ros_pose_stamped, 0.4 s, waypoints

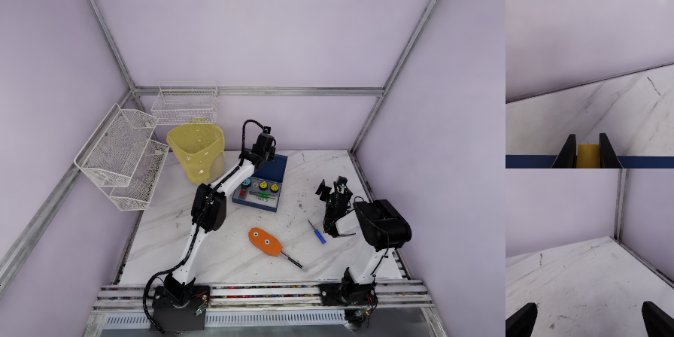R 421 -334 113, 93 -33 -15, -34 -94 -4, 93. L 582 -24 188, 82 -23 -53, -27 -96 0, 16. Camera -128 64 901, 64 -2 -77, -2 -100 2
right_pose: {position: {x: 0.4207, y: -0.3342, z: 0.1130}, orientation: {x: 0.745, y: -0.143, z: 0.644, w: 0.099}}
right_gripper: {position: 0.0932}
left_pose: {position: {x: 0.5819, y: -0.0241, z: 0.1876}, orientation: {x: 0.867, y: -0.118, z: 0.480, w: 0.064}}
left_gripper: {position: 0.0160}

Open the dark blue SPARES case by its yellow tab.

right_pose: {position: {x: 0.4207, y: -0.3342, z: 0.1131}, orientation: {x: 0.745, y: -0.143, z: 0.644, w: 0.099}}
left_pose: {position: {x: 0.5807, y: -0.0257, z: 0.1743}, orientation: {x: 0.876, y: -0.124, z: 0.463, w: 0.061}}
left_gripper: {position: 0.0553}
